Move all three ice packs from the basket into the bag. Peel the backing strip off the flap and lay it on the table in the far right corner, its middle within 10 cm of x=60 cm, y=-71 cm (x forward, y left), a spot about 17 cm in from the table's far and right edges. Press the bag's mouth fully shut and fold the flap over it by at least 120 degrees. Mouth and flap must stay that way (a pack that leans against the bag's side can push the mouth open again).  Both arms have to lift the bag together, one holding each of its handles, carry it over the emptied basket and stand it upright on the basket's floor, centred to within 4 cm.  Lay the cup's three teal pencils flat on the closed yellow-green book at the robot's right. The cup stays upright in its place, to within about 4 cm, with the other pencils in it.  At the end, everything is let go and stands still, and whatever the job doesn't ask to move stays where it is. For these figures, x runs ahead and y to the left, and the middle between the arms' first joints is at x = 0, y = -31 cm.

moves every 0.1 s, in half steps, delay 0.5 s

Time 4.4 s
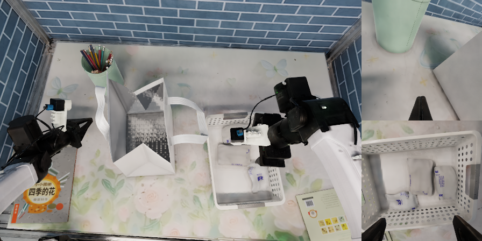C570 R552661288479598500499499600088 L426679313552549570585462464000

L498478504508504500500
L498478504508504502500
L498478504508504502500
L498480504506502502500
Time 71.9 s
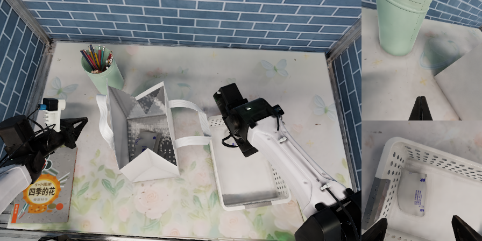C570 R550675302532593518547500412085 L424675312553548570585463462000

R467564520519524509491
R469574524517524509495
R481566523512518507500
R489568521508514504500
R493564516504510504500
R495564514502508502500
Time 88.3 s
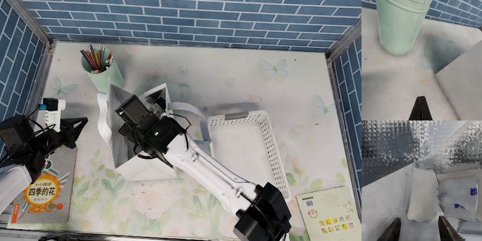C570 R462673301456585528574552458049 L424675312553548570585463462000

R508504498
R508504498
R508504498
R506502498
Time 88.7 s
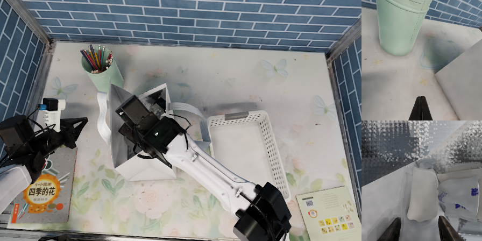C570 R462673301455585528573553456049 L424675312553548570585463462000

R506502498
R506502498
R506502500
hold
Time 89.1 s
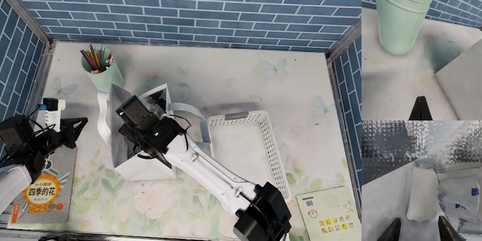C570 R462673301456585528572553455049 L424675312553548570585463462000

hold
R498494502
R496494504
R496494504
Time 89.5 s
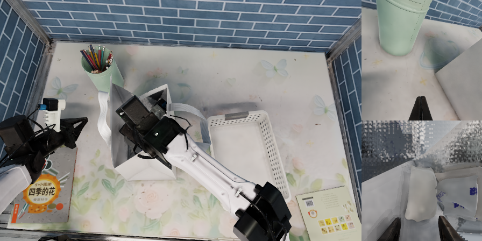C570 R462674301456586527572552454049 L424675312553548570585463462000

R496494504
R496494504
R496494504
R492504508502502504495
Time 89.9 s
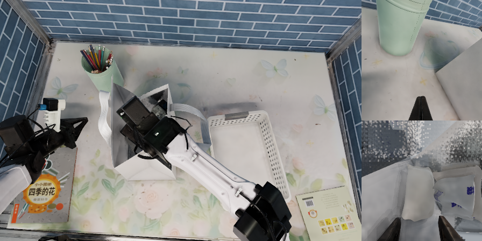C570 R463674300457586527573550453049 L424675312553548570585463462000

R489514513498508508495
R487524515497512510500
R485534515493516510500
R487544511486516509500
R489550511482514507500
R486560509478514507500
R486566509476512507500
R488564507478512505500
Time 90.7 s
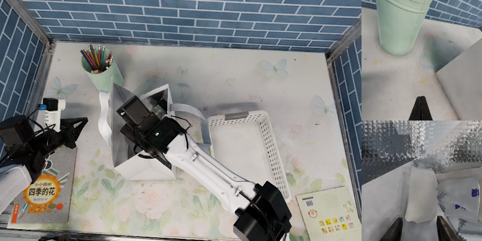C570 R462674302456585528570553452045 L424675312553548570585463462000

R490558507482508503500
R492556504484508501500
R498558502484502499500
R504560500484498495500
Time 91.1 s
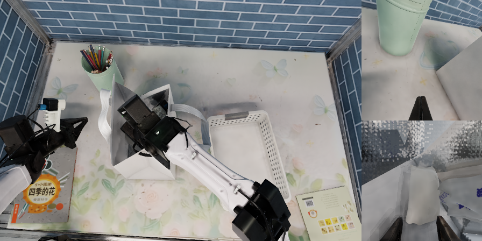C570 R461675303454585527566553446045 L424675312553548570585463462000

R508562498483494491500
R514564495483490489500
R516564493483492489500
R512562495485494491500
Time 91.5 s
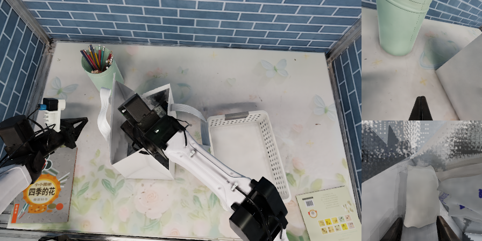C570 R461676303453585526563553443044 L424675312553548570585463462000

R506554496488494493500
R502550496490496493500
R502550496490496493500
R502550498492496494500
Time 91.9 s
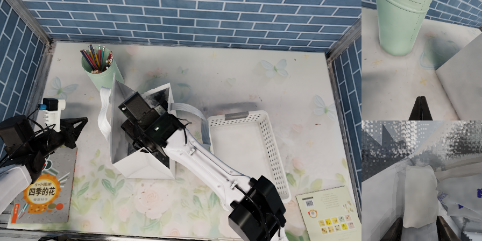C570 R461677303454586523565550443044 L424675312553548570585463462000

R504544498492498494500
R504540498494498494500
R504540498494498494500
R506538498496498494500
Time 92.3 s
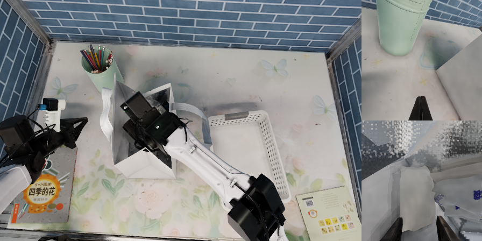C570 R462678303455587521566548443044 L424675312553548570585463462000

R506536498496500494500
R506536498496500494500
R506516498496502496500
R508494498496504498500
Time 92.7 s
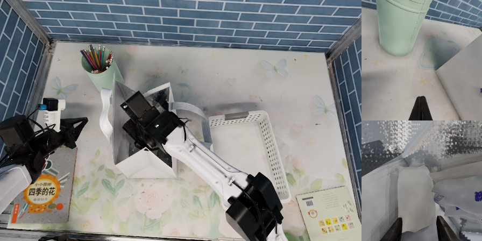C570 R462680303455587519567547443044 L424675312553548570585463462000

R508484500494508500500
R506474502492514502500
R500478506488520503500
R495482510486526505500
R490486509488522507500
R490488507488522507500
R488490509486526507500
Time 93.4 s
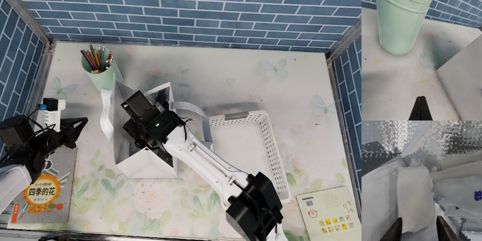C570 R462679303455587518567546442044 L424675312553548570585463462000

R488492507488522507500
R492492502492516504500
R496492498494512504500
R496492498494510504500
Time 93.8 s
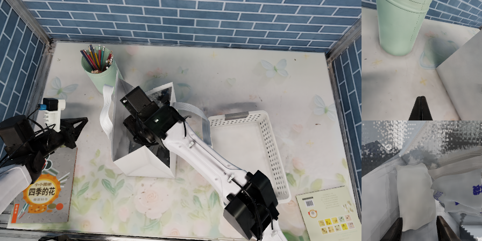C570 R462678304456588517562544435044 L424675312553548570585463462000

R496492498494510504500
R496492498494510504500
R496494498496508502500
R496494496498506502500
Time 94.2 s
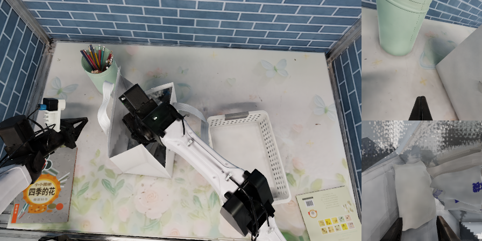C570 R461678305456588517557542430044 L424675312553548570585463462000

R496496496
R496496496
R496496496
R496496496
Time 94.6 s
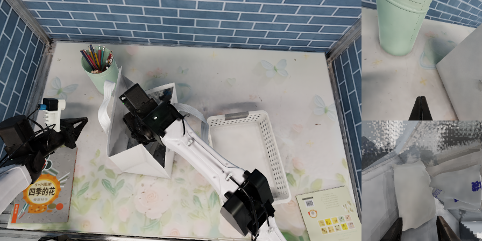C570 R462678306456588517555542428044 L424675312553548570585463462000

R496496496
R498496496
hold
hold
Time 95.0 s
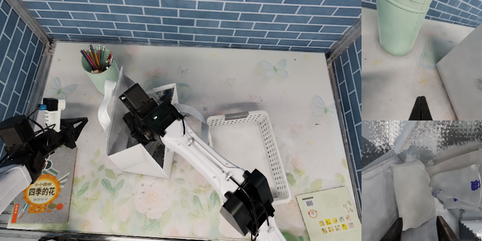C570 R462678306456588518553541426044 L424675312553548570585463462000

hold
R504488496504498498500
R510480493508498494500
R512478497514498493500
R512476501520498491500
R510474505526498491500
R504472508530496492500
R503474510534496494500
R501476514536496494500
R497478516536498494500
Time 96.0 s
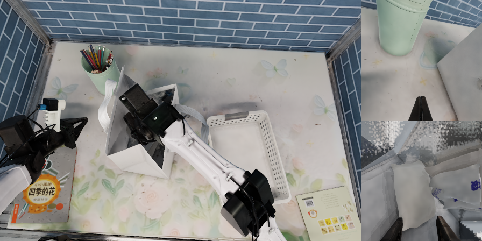C570 R462678306458588520552542425044 L424675312553548570585463462000

R497480518536498494500
R497480516530496494500
R497478512524494495500
R497476510518494495500
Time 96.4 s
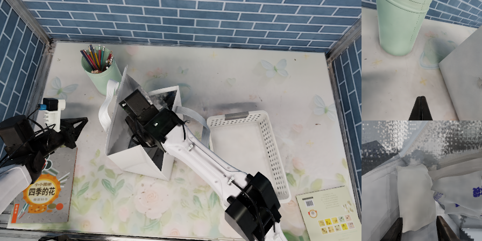C570 R464679307460587528551546428044 L424675312553548570585463462000

R498476508516494495500
R498476508516492495500
R498476508516492495500
R498476508514494495500
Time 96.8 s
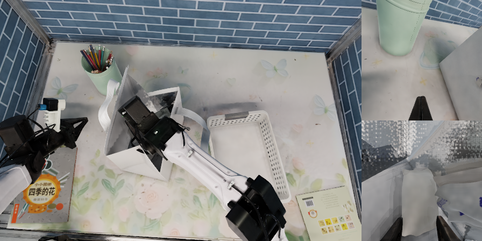C570 R464680308462585537550553432044 L424675312553548570585463462000

R498476508512494497500
R498478506508494500500
R496478504506496502500
R496480502
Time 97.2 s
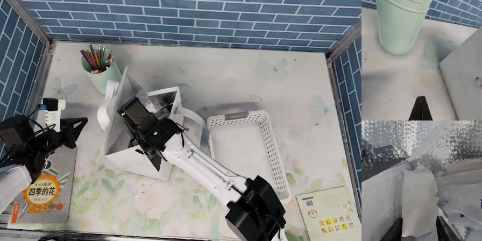C570 R464680308463584539551553433044 L424675312553548570585463462000

R496482502
R496482502
R496484502
R496484502
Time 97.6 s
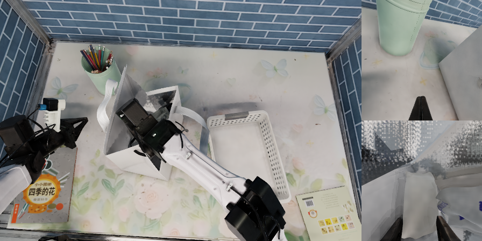C570 R464679309465584541554554436044 L424675312553548570585463462000

R496486502
R496490502
R496492502
R496494502
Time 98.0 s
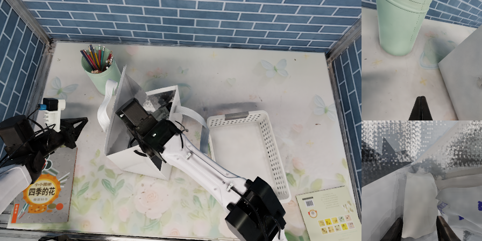C570 R464679309464584542555555437044 L424675312553548570585463462000

R498496502
R498496502
R496496502
R496496500
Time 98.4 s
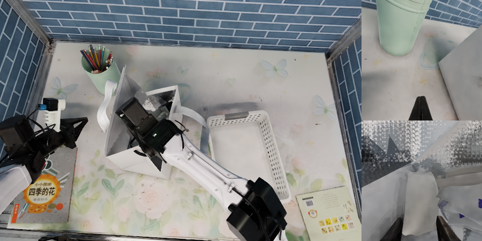C570 R464678309464583542555555437044 L424675312553548570585463462000

R496496502
R498496502
R496502504
R492508504
R490514507
R488520509
R487524511
R487528511
R489530511
R490534509
R495536510
R499536510
R506536508
R512538503
